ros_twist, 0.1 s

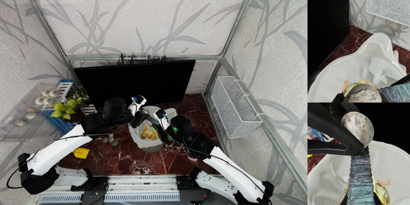R 210 -80 332, 62 66 -42, 73 -69 0, 23. L 252 -24 371, 51 -73 -45, -81 -59 3, 40. Camera -122 -65 894, 65 -1 -76, -1 -100 0

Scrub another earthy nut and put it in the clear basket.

right_twist: {linear: {x: -0.003, y: 0.000, z: 0.004}, angular: {x: 0.00, y: 0.00, z: 0.00}}
right_gripper: {position: 0.000}
left_twist: {linear: {x: -0.078, y: -0.082, z: 0.013}, angular: {x: 0.00, y: 0.00, z: 0.00}}
left_gripper: {position: 0.000}
